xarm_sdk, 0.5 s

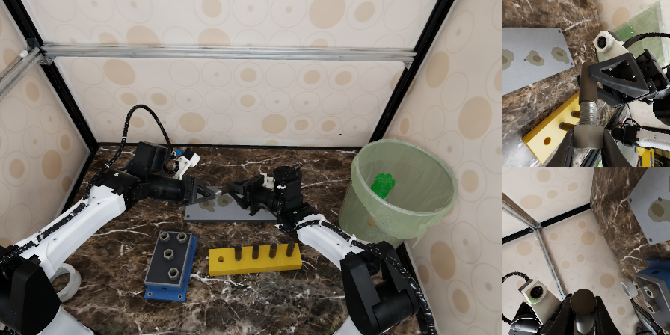R 392 -23 216, 47 85 -25, -41 -4 -91, 21. L 347 39 237, 20 -82 -54, -33 -58 75, 26. Camera -99 -63 881, 65 -2 -76, 1 -100 3
right.set_servo_cartesian([392.4, -22.9, 215.7, -105.1, 19.2, -33.9])
right.set_gripper_position(188)
left.set_servo_cartesian([346.8, 39.4, 237.2, 125.9, -22.9, -1.6])
left.set_gripper_position(233)

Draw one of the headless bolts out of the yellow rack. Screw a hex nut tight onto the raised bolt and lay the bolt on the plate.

right.set_servo_cartesian([390.3, -20.7, 212.0, -115.1, 22.2, -33.9])
right.set_gripper_position(94)
left.set_servo_cartesian([348.4, 36.6, 232.5, 150.7, -37.5, -21.6])
left.set_gripper_position(139)
